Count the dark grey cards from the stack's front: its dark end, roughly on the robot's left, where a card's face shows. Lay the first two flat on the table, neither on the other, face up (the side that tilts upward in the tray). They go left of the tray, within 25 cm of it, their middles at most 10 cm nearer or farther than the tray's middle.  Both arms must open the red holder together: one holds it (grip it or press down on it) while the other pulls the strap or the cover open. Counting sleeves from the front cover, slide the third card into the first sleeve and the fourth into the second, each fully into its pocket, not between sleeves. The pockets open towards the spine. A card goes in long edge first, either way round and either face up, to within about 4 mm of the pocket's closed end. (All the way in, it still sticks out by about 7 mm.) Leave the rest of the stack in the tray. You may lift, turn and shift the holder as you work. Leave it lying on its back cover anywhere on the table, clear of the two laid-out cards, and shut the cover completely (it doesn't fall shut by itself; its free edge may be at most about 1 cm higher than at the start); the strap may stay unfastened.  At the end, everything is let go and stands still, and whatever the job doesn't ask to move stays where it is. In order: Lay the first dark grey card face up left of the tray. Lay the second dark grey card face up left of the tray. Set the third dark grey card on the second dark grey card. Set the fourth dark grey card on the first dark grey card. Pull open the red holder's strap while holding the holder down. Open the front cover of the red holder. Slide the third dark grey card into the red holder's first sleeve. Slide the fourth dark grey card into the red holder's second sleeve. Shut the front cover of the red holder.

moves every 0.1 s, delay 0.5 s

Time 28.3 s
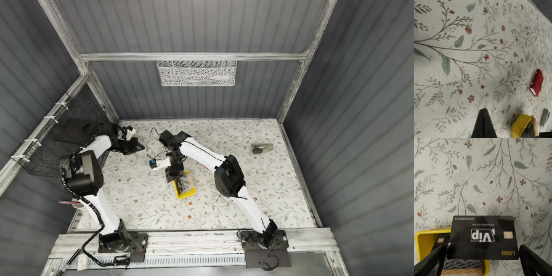C552 R457698356469595490473501596084 L409699396558570541576435503000

R460531511493500519500
R466526505494500515500
R470521501495500513500
R475522499496500510500
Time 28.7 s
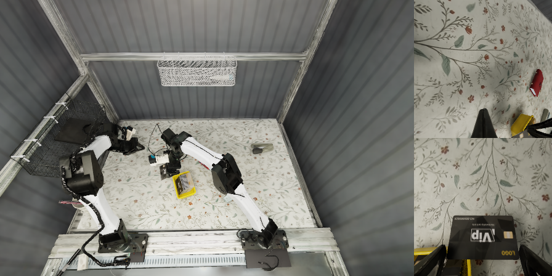C552 R450702361455588486473501596084 L409699396558570541576435503000

R480526496495500508500
R483529495495500506500
R484527494495500505500
R485522494495499504500
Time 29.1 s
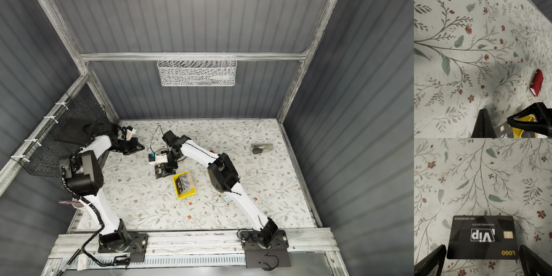C552 R442709365443580483473500596084 L409699396558570541576435503000

R487521494495499504500
R489522494495499503500
R490522495496499503500
R491524494496499502500
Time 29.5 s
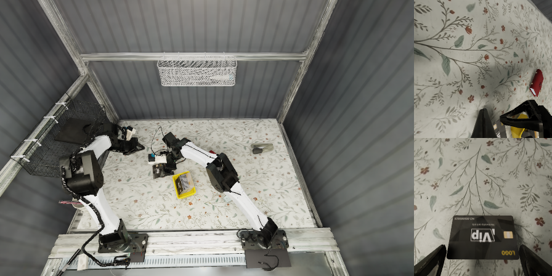C552 R439712366438577484474499597084 L409699396558570541576435503000

R492523494496499502500
R492522493495499502500
R492520493495499502500
R492518493495499502500
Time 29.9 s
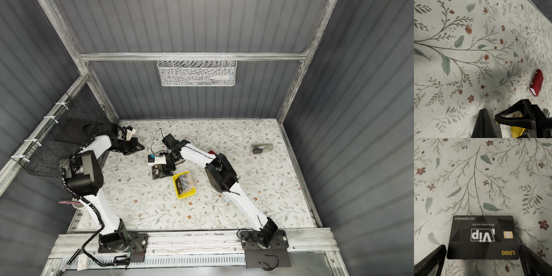C552 R437714366436575484474499597084 L409699396558570541576435503000

R493518493495499501500
R493519493495499501500
R494516494496499501500
R496509497
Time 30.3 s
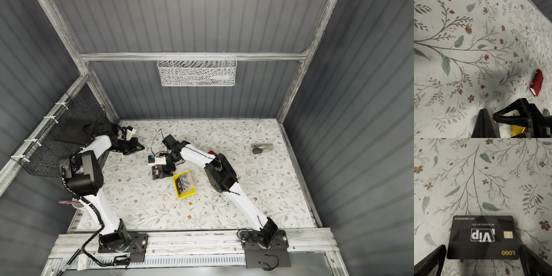C552 R437715366436575484474499597084 L409699396558570541576435503000

R499509498
R500505500
R501498501501500500508
R501498501
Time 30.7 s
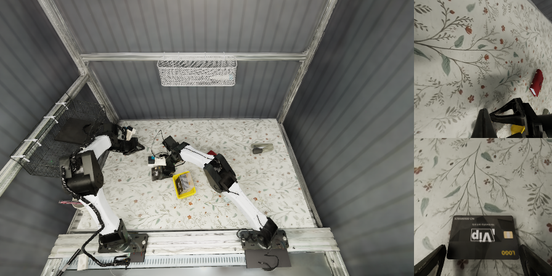C552 R436718365435574481474502597084 L409699396558570541576435503000

R501498501
R500500500
hold
hold
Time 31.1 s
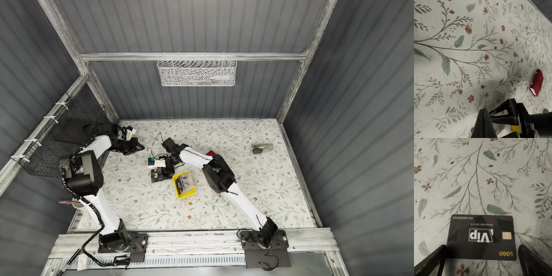C552 R435721364435573480473503596082 L409699396558570541576435503000

hold
R500494500500500500514
R500487500
R501474500500500500506
R501460500
R508455493502500495500
R517455485505500491500
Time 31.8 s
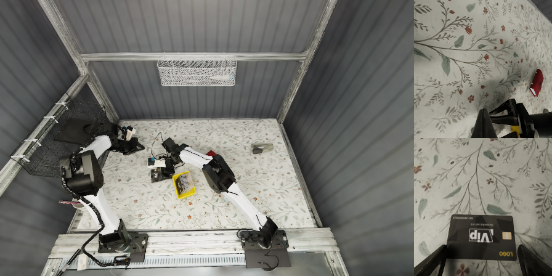C552 R435721364435573480473503596084 L409699396558570541576435503000

R527461475507499485500
R533462470509499483500
R528468477509499485500
R532475478509499484500
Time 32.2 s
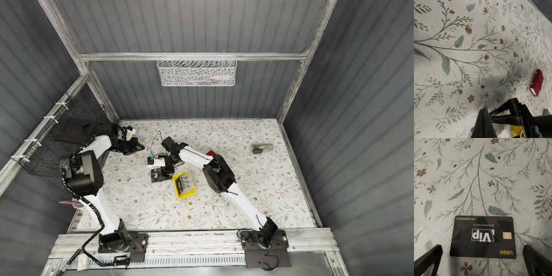C552 R435718364436574479473505596094 L409699396558570541576435503000

R535480478509500482500
R535483481508500483500
R534479481509499483500
R533477484510499484500
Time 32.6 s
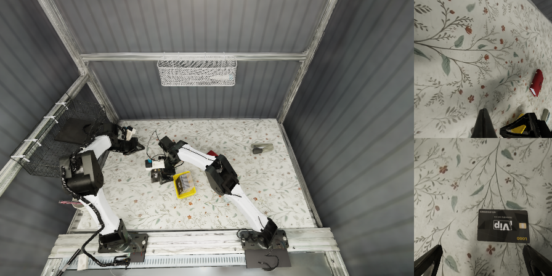C552 R441710355447583480472506596094 L409699396558570541576435503000

R535480485509500484500
R532483491509500481500
R530486497510500478500
R528488504510500477500
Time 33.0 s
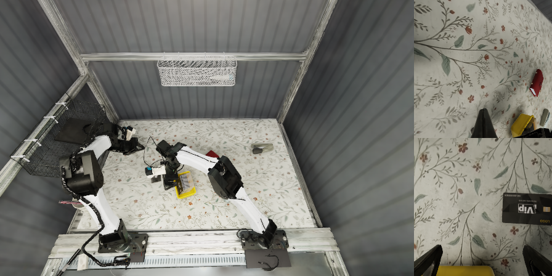C552 R449708347463591484471505596094 L409699396558570541576435503000

R527496506509500477500
R530506504506500477500
R528507502503501481500
R524503502503501484500
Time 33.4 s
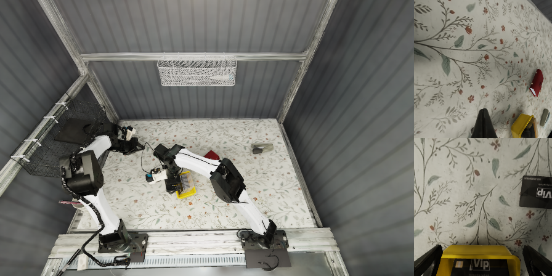C552 R456705342478597490470503595094 L409699396558570541576435503000

R521499503504501485500
R520498504505500484500
R521500503505500483500
R521500501503501485500
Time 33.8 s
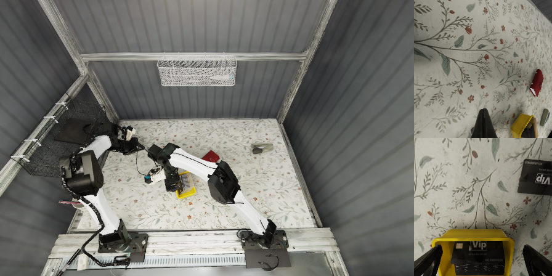C552 R459703344494600498469500595094 L409699396558570541576435503000

R520499500502501489500
R517496500501502492500
R514495500501502494500
R512495499501501494500
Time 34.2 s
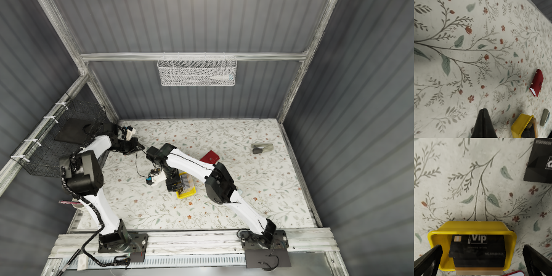C552 R461704345505600502468499595094 L409699396558570541576435503000

R511495500501501495500
R508496500501501496500
R505498500
R503498500
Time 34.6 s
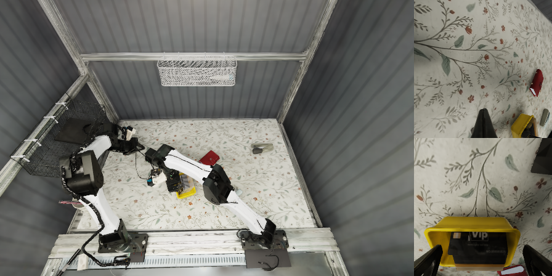C552 R463705345512599504468500595094 L409699396558570541576435503000

hold
hold
hold
hold
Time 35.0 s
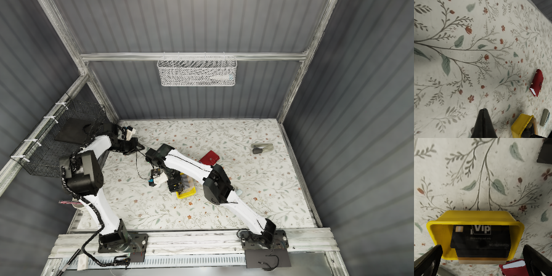C552 R465703345516599505468501595094 L409699396558570541576435503000

R498504499
R498507498499501501500
R497510498
R497512498
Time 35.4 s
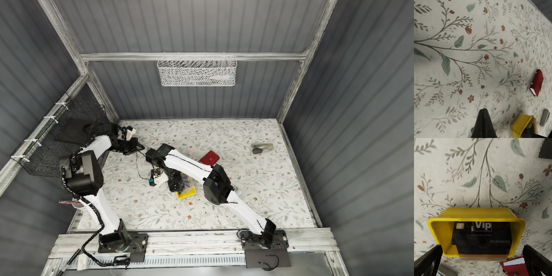C552 R466703345517598505469501595094 L409699396558570541576435503000

R496508498
R498506499
R500504500
R500501501
R499496501501501504500
R498491502501501504500
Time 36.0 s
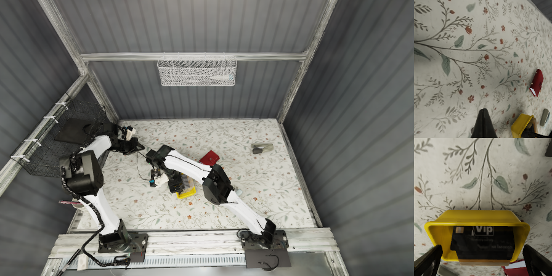C552 R466706345518598504469502595094 L409699396558570541576435503000

R498488502501500504500
R499487501501500504500
R499487501501500504500
R498488501501500504500
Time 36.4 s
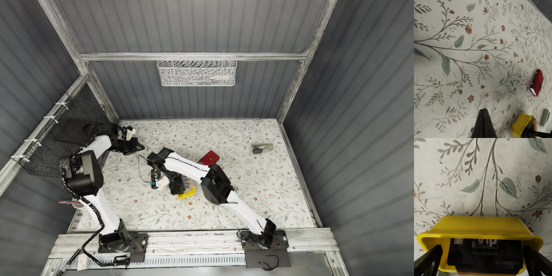C552 R467710344520598503470503595094 L409699396558570541576435503000

R497491501501500503500
R498497500
hold
hold
